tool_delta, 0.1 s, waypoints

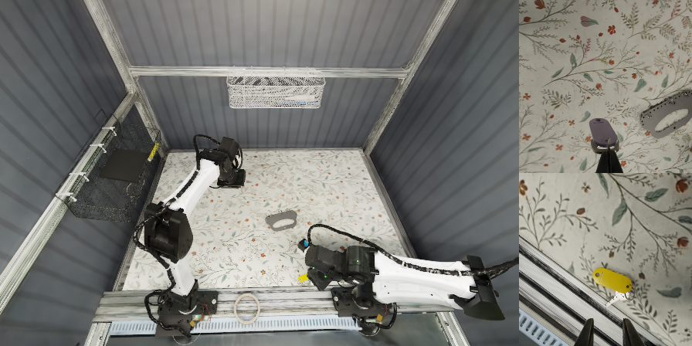R 190 795 190, -28 95 13, 78 14 62, 21. L -77 699 502, 27 93 27, 96 -23 -15, 2. Camera 876, 1 78 63, 100 -1 0

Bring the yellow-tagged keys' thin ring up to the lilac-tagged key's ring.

R482510499486496495501 L493484505509486504498
